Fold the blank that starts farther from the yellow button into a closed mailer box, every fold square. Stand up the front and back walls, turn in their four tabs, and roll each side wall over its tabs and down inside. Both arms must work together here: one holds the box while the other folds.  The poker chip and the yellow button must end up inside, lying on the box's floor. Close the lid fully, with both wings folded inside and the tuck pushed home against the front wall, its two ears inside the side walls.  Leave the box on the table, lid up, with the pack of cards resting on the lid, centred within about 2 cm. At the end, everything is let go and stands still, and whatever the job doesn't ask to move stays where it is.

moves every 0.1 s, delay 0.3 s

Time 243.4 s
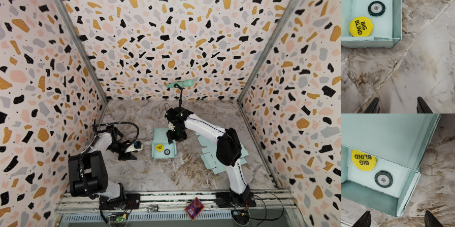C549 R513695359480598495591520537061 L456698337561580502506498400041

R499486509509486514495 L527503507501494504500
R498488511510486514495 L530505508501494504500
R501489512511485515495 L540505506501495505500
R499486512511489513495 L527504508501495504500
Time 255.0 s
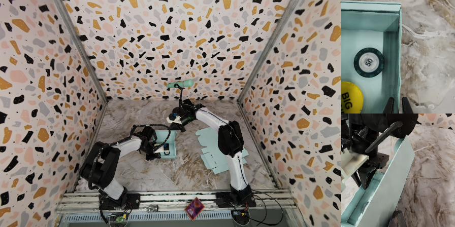C549 R500682371418549469465500594000 L489711341551586498505495400003

L503498501
L503498501
L502498501
L502498500500501499523
L502498500500501499523
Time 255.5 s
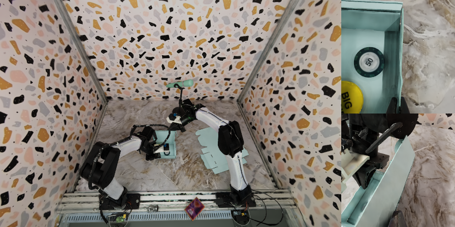C549 R500682371418549469465500594000 L489711341551586498506495400003

L502498501501501499513
L502498501
L502498501
L502499501
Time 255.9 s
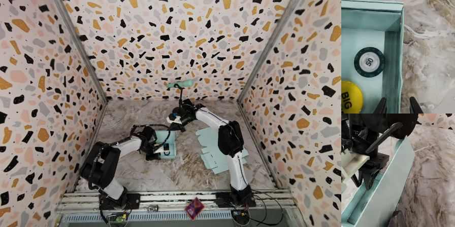C549 R500682371418549469465499594000 L490711341551586498506494400025

L499490499503499499500
L496481497505497500500
L494473495507496500500
L493468494509495500500
L491477489507492502500
L490489482504490504500
L490496478502488505500
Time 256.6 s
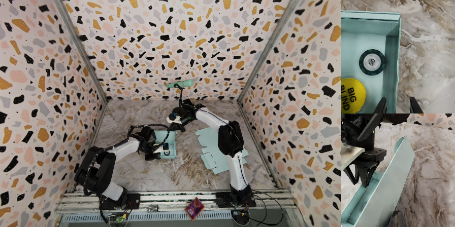C549 R500682372418549470465499594000 L489704340554584505508501400025

L490496479502487505500
R500501497 L490494482503486504500
R499500495500499499500 L490494484503485504500
R499500492 L489495484503485504500
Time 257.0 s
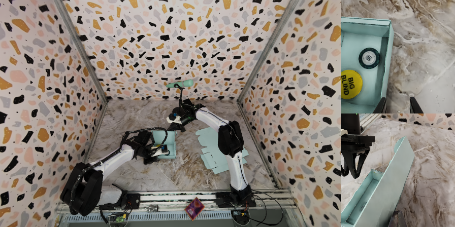C549 R500682372418549470465499594000 L488701333552584512516504401025

R498498490 L489496484503484504500
R499499484 L493497489504480503475
R499500480 L497499494504475502475
R498502476 L499500499504471501491
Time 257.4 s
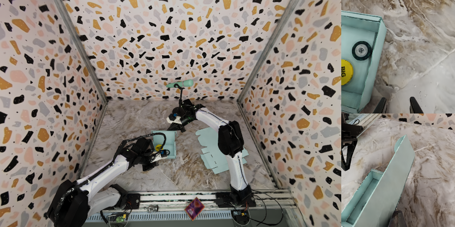C549 R501682371418549470465499594000 L487699326550584519526506404025

R497504475 L501499505506468500500
R497508476 L503495509508467498500
R497511477 L504492511510466497500
R497513482 L502491514510468496500
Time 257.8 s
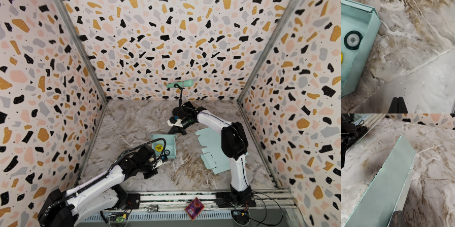C549 R502682364419549469464500593000 L488700319544586527541507409000

R496513488502503499500 L501490515510471496500
R497512492502504499500 L500491516509474496500
R497512493502505499500 L501491514509477496500
R497512494502505499500 L502489513509479496500
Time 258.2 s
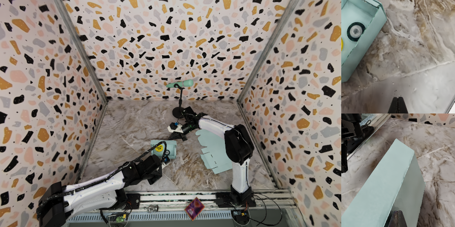C549 R502686356418548468463500593000 L490700317536585538560510421000

R496514495503506499500 L504488512510480495500
R496515497502507499500 L504487512510480495500
R496516498502507499500 L505485512510480495500
R495515500503507499500 L506483514510481494500
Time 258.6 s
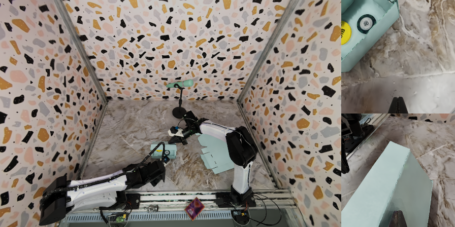C549 R503689353417548471467501594000 L490702316529584545572512431000

R495515501503507499500 L507482515510482493500
R495515502503508499500 L506484515511482492500
R495514503503508499500 L506485515511483492500
R495517504503509499500 L510484515512480490500
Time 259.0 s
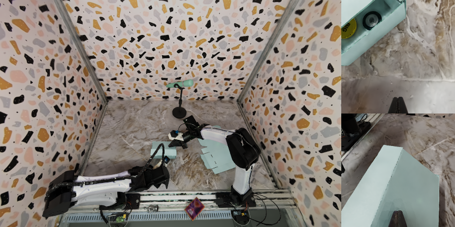C549 R503695350416548475472501596000 L491702316524583551581512443000

R494518505503511500500 L513483516512478488500
R497519504503509500500 L515482517513475486500
R499517505504507500500 L515481517514475485500
R498510507505504500500 L511481516513479487500
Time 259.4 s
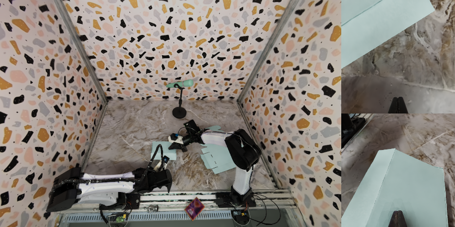C549 R503700349415549480478502598000 L493703316520580556588511454000

R497507508504503500500 L511482516513479487500
R497506506503503500500 L511482516514478487500
R498507505502503499500 L512483515514478487500
R498508504501502498500 L511483514514478487500
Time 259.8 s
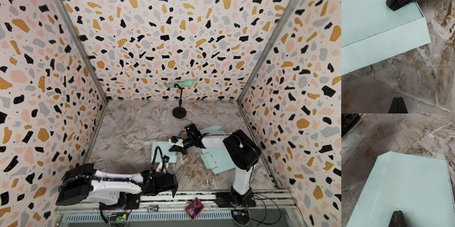C549 R503703349414548484481500598000 L496703318515576563596505471000

R498507504501502498500 L508482513513480489500
R499507503 L507483513513481490500
R499506502 L505484512513481491500
R499506500 L503485512512483493500
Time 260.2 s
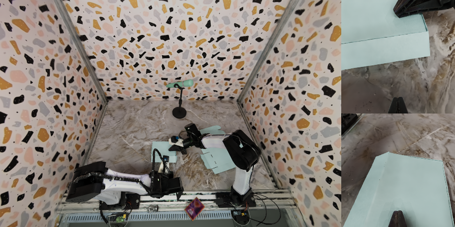C549 R503703350414548486483499599000 L500703319509571570600495491000

R499505499 L500485510511488496500
R499503499 L498485510510492498500
L496485509510495500500
L497486509510497501500
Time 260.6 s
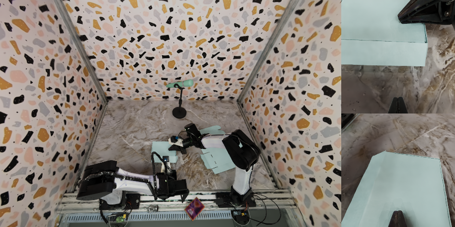C549 R503704350414549487484498599000 L502702320505569572599489504000

L498486508509498502500
L498486508509499502500
L498488507508499502500
L498491506507499502500
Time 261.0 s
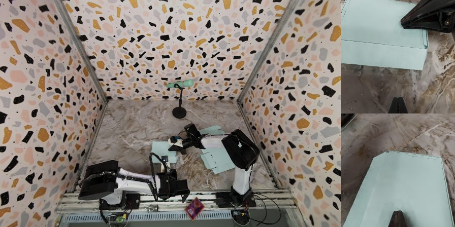C549 R503705350414549487484499599000 L502702320504567574599487507000

L498494504505499501500
L499496503503500501500
L499498501
L500500500
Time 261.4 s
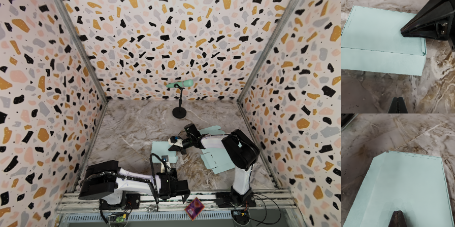C549 R503705350414549487484499599000 L502699322502563578599488507000

hold
hold
R501501499 L486506500501501501500
R502503499 L472510501502502502500
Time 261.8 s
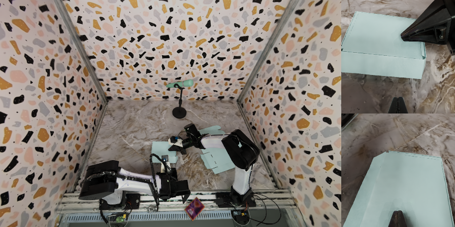C549 R503705350414549487484499599000 L502699322502562579599488507000

R502503499 L472510501502502502500
R502503499 L470508502503502501500
R502503499 L471508503504503500500
R502503499 L474508502503502500500
R502503499 L474508503503502500500
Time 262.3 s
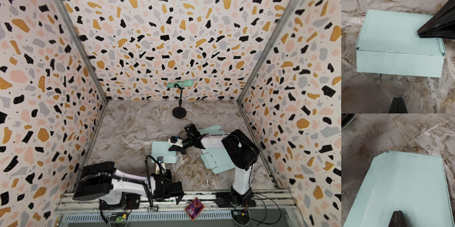C549 R503705350414549487484499599000 L493702322501561580599492505000

R502503498 L477507504504502500500
R501502498 L473510504504502501500
R501502498 L481506503503501501500
R501502498 L486504503
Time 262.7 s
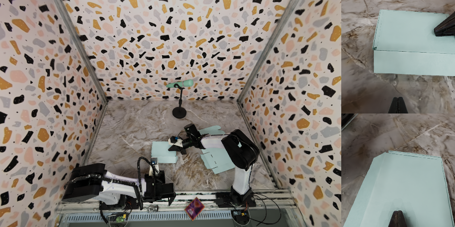C549 R503705350414549487484498599000 L484705322502558581600493503000

R501502498 L488504503502501500500
R501502498 L484506503
R501502498 L485506502
R501502498 L488505502502501500500
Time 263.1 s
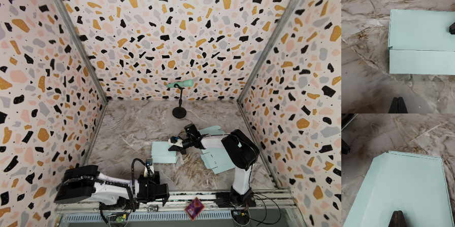C549 R503705350414549487484498599000 L478706322503556583600494501000

R501502498 L490505502
R501502498 L489505502
R501502498 L490504502502500500500
R501502498 L491503503
